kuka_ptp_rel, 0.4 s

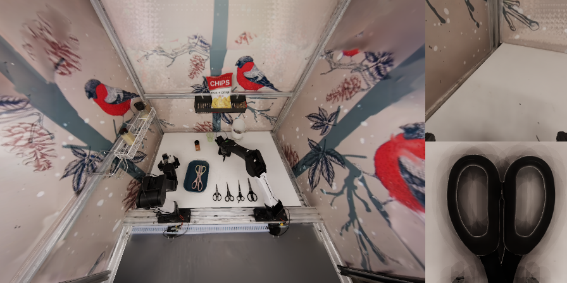R joints 35 140 116 -50 17 45, 468 -51 14, 36 -10 -93, -26 -97 0, 42. L joints 7 88 13 63 -19 -4, 354 396 117, 88 43 -20, 43 -90 -3, 86. Camera -120 59 894, 64 0 -77, -1 -100 -1

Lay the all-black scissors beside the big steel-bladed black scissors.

R: PTP_REL {A1 0.01, A2 0.24, A3 0.46, A4 -0.21, A5 0.11, A6 -0.05}
R: GRIP(0.0)
